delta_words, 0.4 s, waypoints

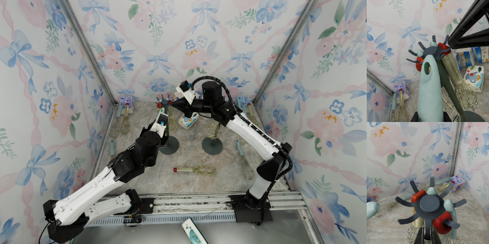R -26 506 480, -91 27 32, 34 5 94, 6. L -96 525 384, 7 19 98, 91 39 -14, 24. Camera 913, 2 80 60, 100 -3 0

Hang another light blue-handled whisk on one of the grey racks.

R left 1 down 2 away 1 tipaway 0 close 6 L left 8 up 8 away 12 tipaway 2 ccw 1 tipright 3 close 24
